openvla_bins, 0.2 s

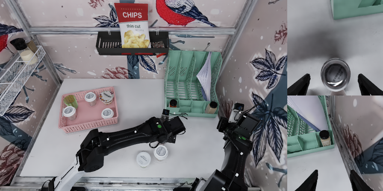R 414 126 793, 24 -22 94, 95 24 -19, 54. L 97 193 836, 12 16 98, 97 20 -15, 84. Camera 877, 0 -64 -77

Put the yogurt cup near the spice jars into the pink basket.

128 128 128 128 128 128 162 130 135 136 129 129 127 254
